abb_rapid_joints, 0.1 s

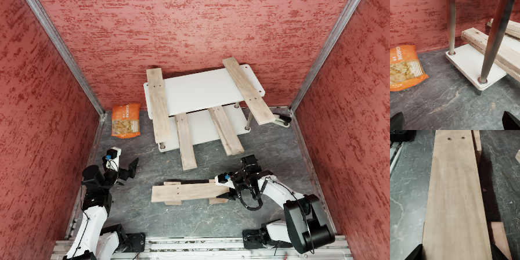R joints 15 78 31 -23 -55 -65, 193 -115 90, -2 83 -55, 100 1 -2, 61. L joints 13 53 20 14 33 10, 314 280 190, 89 -37 -27, -38 -93 1, 93. Camera -99 -18 1005, 56 0 -83, -3 -100 -2
T_ROB_R: MoveAbsJ [14.6,78.4,31.3,-23.3,-55.1,-65.0], vmax, fine, tool0;
T_ROB_R: g_MoveTo 61.0;
T_ROB_L: MoveAbsJ [12.6,53.2,19.6,14.4,32.6,10.1], vmax, fine, tool0;
T_ROB_L: g_MoveTo 93.2;

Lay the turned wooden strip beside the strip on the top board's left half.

T_ROB_R: MoveAbsJ [14.3,78.1,31.5,-23.9,-55.6,-65.3], vmax, fine, tool0;
T_ROB_R: g_MoveTo 46.7;
T_ROB_L: g_MoveTo 92.6;
